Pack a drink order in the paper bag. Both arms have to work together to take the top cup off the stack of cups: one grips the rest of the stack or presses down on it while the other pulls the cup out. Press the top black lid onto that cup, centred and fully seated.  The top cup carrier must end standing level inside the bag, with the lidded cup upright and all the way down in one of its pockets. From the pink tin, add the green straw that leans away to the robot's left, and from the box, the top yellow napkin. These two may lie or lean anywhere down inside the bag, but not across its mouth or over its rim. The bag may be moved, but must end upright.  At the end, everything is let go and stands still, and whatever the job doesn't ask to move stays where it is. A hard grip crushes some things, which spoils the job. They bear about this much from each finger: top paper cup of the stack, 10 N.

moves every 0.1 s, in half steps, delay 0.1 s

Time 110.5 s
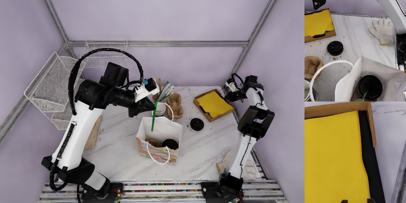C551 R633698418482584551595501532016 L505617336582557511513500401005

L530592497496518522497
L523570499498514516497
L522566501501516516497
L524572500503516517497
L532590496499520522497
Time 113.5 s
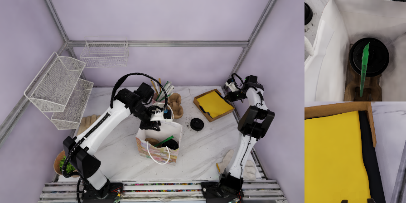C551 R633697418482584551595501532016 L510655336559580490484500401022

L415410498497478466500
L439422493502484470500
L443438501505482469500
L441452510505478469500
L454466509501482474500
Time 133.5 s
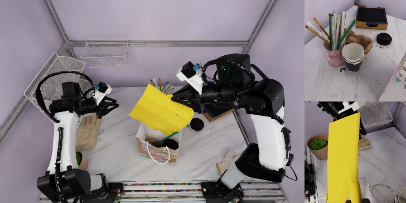C551 R520598332416546527531500595008 L462635357579540546551498414022

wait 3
R505526506497500488500
R508552513492500477500
R509578514489500465500
R509602514484500457500
R505612511484500454500
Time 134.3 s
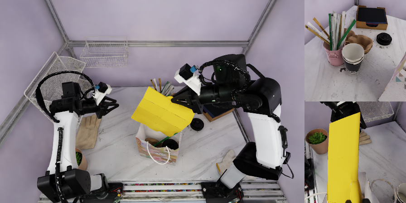C551 R520602333419552526531500595008 L462635357579540546551498414022

R503612507486500458500
R494610505488500462500
R488602503492498470500
R490558503502498484500
R485550507505500489500
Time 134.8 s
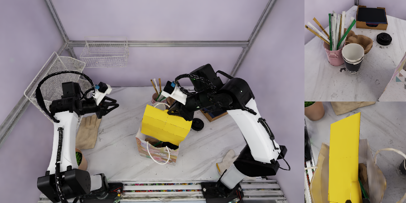C551 R519624335435574518531504595008 L462635357579540546551498414022

R480550508505500489500
R479556505504498488500
R480566508501500486500
R483574510501500486500
R485568507501500486500
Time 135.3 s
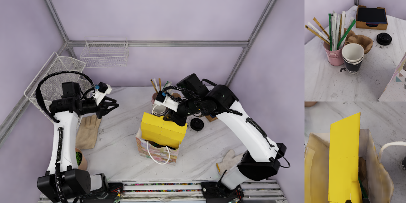C551 R516637336442579517531502595008 L462635357579540546551498414022

R490568503501500486500
R493568503502500487500
R497568500499500487500
R497570493499500487500
R495570486501500488500
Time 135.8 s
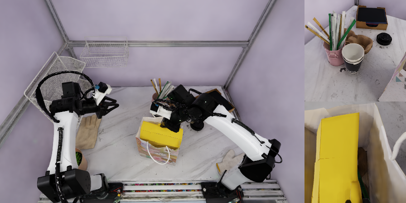C551 R514653337450585514530502595008 L462635357579540546551498414022

R494564481500500490500
R491566479500500490500
R488566479500502490500
R490554480501502491500
R488556486500502490500
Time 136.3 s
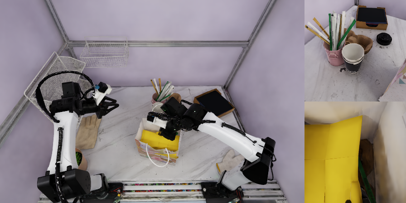C551 R512666334455588513530501595008 L462635357579540546551498414022

R487560498499502492500
R492548501500502493517
R496538499497502493517
R497522498497500493511
R501518496497500493500
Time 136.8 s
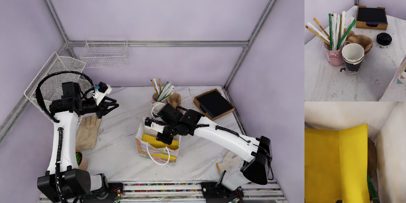C551 R510674333457589514531500595024 L462635357579540546551498414022

R504520495497500490500
R505520494497500490500
R505520494496500492500
R506514495496500492500
R510484493498500496500
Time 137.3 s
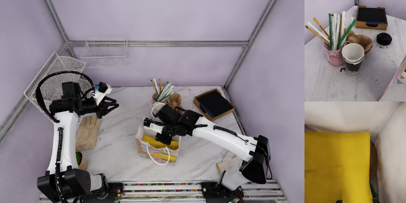C551 R509675333458589514531499595024 L462635357579540546551498414022

R511456491498500499500
R510428493501500506500
R507408493503500510500
R515400489503498510500
R526390484501498508500
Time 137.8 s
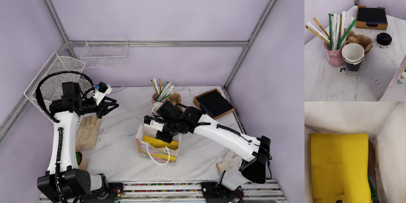C551 R510669332458590515531499595024 L462635357579540546551498414022

R540378479500498510500
R552374476500498510500
R571380467499498509500
R586386463499498509500
R599396455499496509500
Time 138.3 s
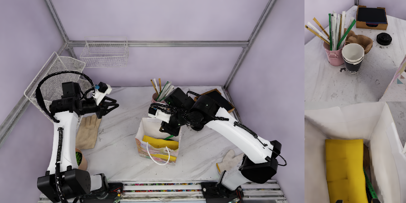C551 R513649331453587517532499595024 L462635357579540546551498414022

R607400451500494510500
R579432456500492507500
R549460463499492504500
R523486472496492502500
R508492481496492502500
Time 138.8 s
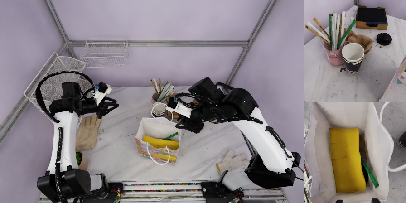C551 R529633327449584519534499594024 L462635357579540546551498414022

R505490486499494504500
R503488490499494504500
R503488492
R502488494
R502492497
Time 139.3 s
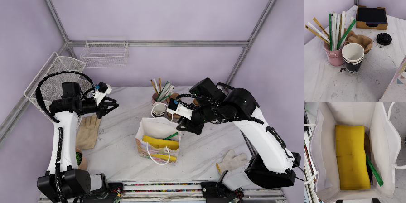C551 R529633325449584516531501595024 L462635357579540546551498414022

R503494500
R503496500
hold
hold
hold
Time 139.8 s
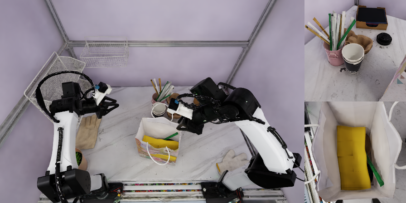C551 R529632325448584515530501596024 L462635357579540546551498414022

hold
hold
hold
hold
hold
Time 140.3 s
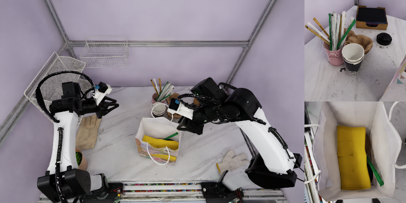C551 R529632325448584516530501596024 L462635357579540546551498414022

hold
hold
hold
hold
hold
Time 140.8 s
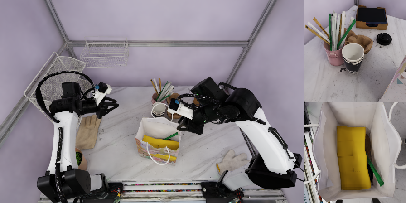C551 R529632325448584516530501596024 L462635357579540546551498414022

hold
hold
hold
hold
hold
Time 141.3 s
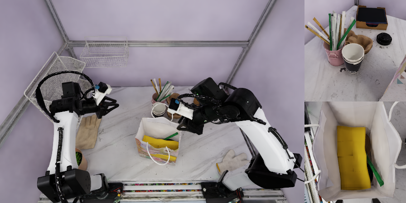C551 R529632325448584516530501596024 L462635357579540546551498414022

done
